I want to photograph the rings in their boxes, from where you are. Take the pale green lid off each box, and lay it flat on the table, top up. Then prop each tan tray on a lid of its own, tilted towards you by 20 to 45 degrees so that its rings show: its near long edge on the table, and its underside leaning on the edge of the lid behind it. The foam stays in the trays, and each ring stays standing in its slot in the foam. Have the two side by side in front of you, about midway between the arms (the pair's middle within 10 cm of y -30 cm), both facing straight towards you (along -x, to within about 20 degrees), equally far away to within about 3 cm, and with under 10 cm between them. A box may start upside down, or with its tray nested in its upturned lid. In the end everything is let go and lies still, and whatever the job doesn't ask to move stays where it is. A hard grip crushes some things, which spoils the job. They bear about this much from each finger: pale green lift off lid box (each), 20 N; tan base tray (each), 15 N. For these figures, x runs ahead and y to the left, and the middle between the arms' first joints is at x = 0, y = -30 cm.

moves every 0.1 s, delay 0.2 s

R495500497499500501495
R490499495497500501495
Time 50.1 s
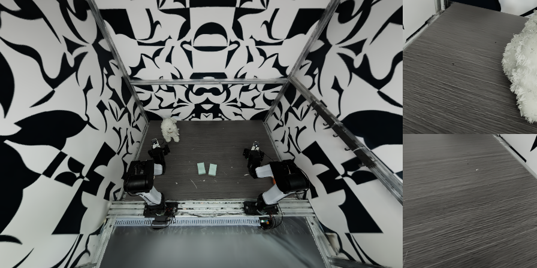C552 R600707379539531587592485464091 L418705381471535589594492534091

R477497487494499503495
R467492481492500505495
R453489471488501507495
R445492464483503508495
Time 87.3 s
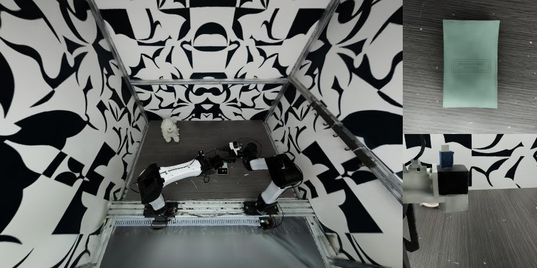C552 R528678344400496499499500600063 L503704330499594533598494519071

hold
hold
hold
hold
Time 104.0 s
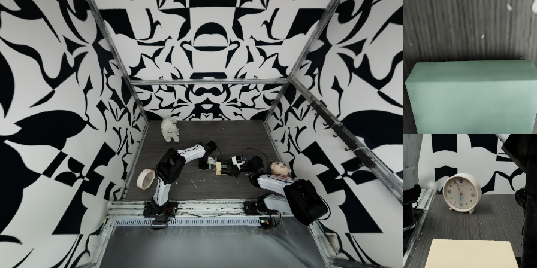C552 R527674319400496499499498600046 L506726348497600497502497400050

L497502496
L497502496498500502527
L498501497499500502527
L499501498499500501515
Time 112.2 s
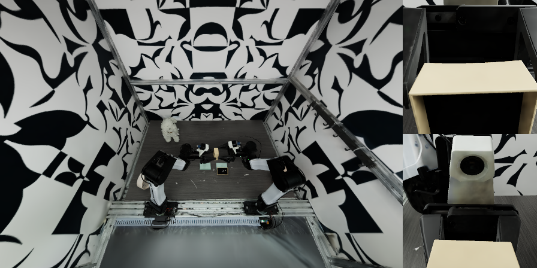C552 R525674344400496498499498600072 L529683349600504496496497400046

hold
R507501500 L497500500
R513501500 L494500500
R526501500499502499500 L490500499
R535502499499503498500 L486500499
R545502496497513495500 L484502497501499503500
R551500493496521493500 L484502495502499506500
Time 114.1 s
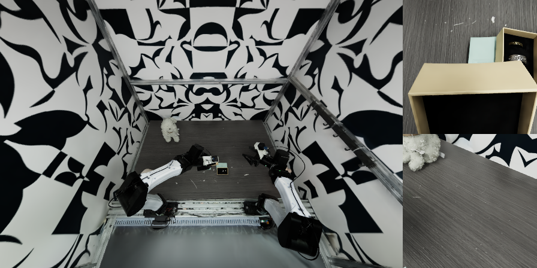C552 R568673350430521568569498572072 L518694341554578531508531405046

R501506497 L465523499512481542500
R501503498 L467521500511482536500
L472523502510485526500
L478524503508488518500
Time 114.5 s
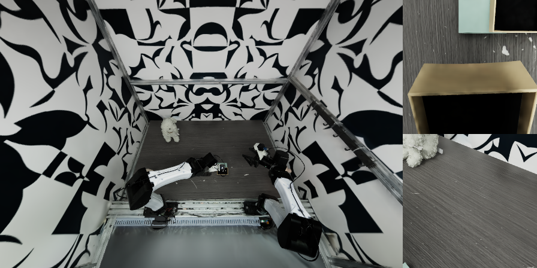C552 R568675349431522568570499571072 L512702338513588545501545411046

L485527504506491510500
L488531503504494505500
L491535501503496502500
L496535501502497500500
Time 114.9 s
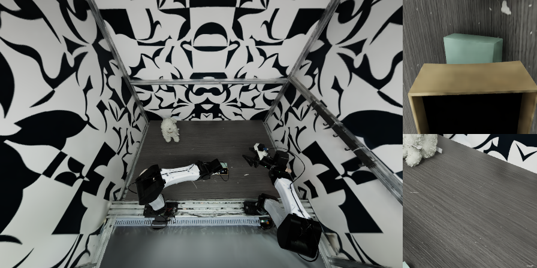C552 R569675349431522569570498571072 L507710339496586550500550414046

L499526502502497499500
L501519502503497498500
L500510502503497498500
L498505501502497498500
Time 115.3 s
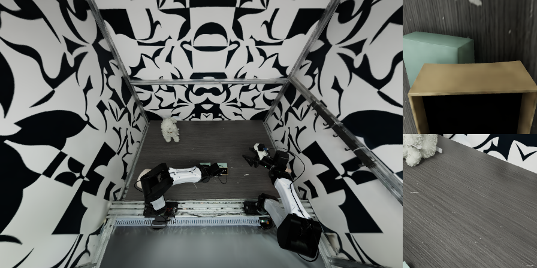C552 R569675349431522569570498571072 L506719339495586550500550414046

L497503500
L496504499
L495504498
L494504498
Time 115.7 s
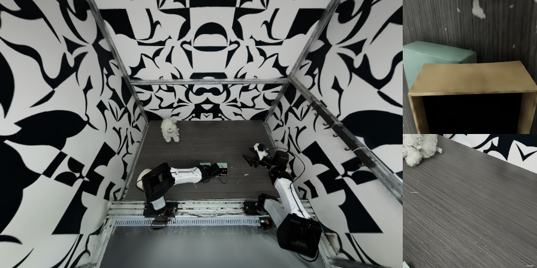C552 R569675349431522569570498571072 L507719339496586552501552414046

L494504498
L496502499
L497502499
L497502499
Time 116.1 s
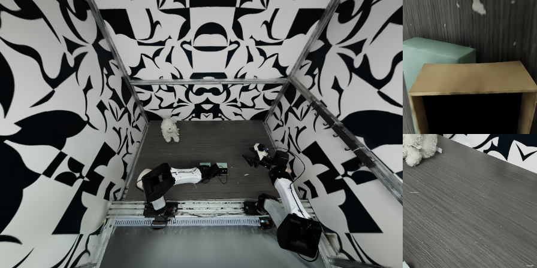C552 R569675349431522569570498571072 L507720339495585552503553415046

L497502498
L497502498
L498502498
L497501498
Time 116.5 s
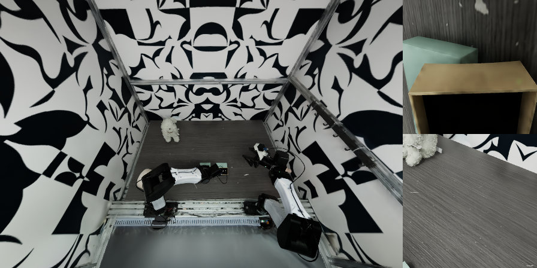C552 R569675349431522569570498571072 L507720339496585553504553415046

L497501498
L498501498
L498501499
L498501499
L499501499
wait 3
L499500499499501501517
L499500499499501501517
L501499500500501500510
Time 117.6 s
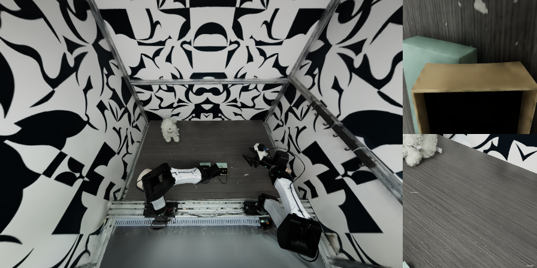C552 R569675349431522569570498571072 L506720339495585552503552415052

L506496503
L507496504502500497500
L506496504502500497500
L506495505502500497500
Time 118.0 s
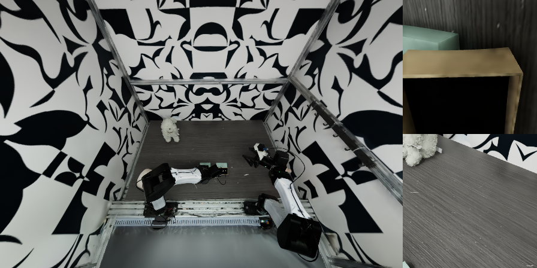C552 R569675349431522569570498571072 L505721338493586550501551414062

L506494506502500498500
L506488503
L506482501
L507473498
L506466495
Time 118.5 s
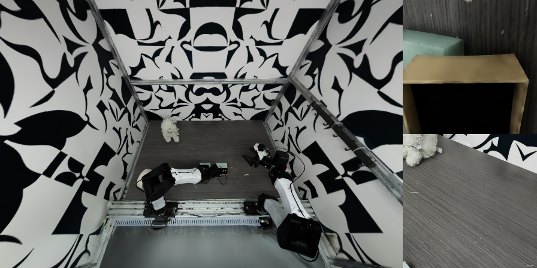C552 R569675349431522569570498571072 L506720338494586551502551414062

L493467498499495494500
L478473502496491489500
L452477508491482480500
L431482512486476474500
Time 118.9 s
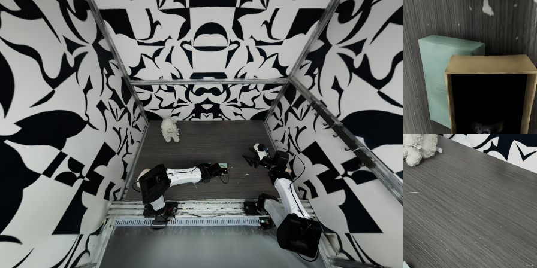C552 R569675349431522569570498571072 L507711338498586551505551414062

L422483512482473469500
L426483510481473465500
L434485507481476464500
L440488503480480464500
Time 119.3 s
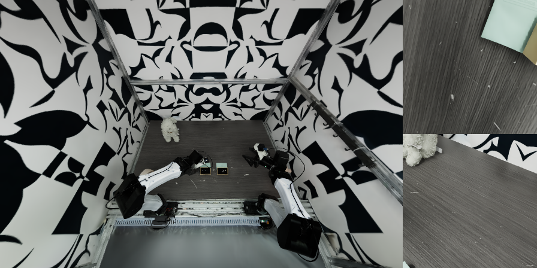C552 R569675349431522569570498571072 L479704346509590543547534418062

L460493497483488470500
L479493494487495475500
L502491495493503483500
L509491497497505489500
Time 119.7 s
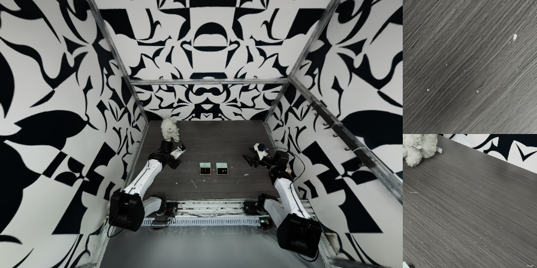C552 R569675349431522569570498571072 L458702348525591533574504433062

L509493498499504493500
L507495499499503495500
L504495500500502497500
L503495501500501497500
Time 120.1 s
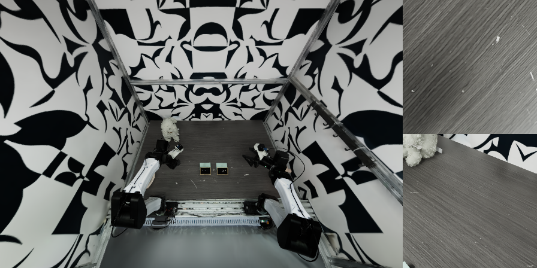C552 R569675349431522569570498571072 L460701347533590530572497430062

L502496501
L501497501
hold
hold
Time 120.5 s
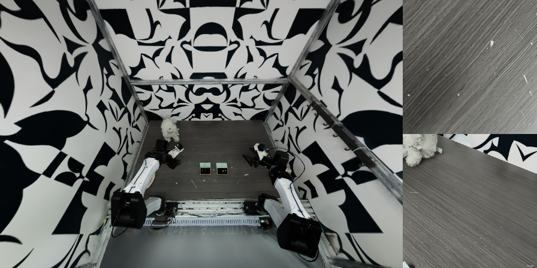C552 R569675349431522569570498571072 L461700347535589529571495430062

hold
hold
hold
hold
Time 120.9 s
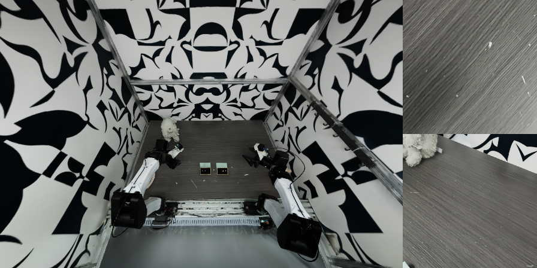C552 R569675349431522569570498571072 L461700347536589529571495430062

hold
hold
hold
hold
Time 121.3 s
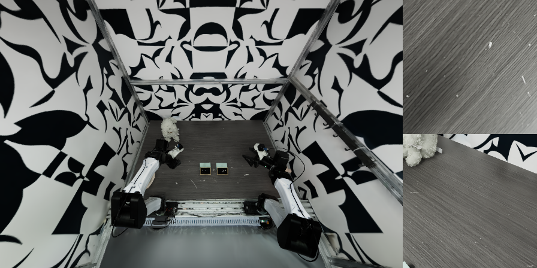C552 R569675349431522569570498571072 L461700347536589529571495430062

hold
hold
hold
hold
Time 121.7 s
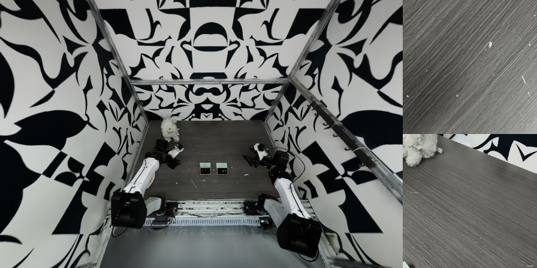C552 R569675349431522569570498571072 L461700347536589529571495430062

done
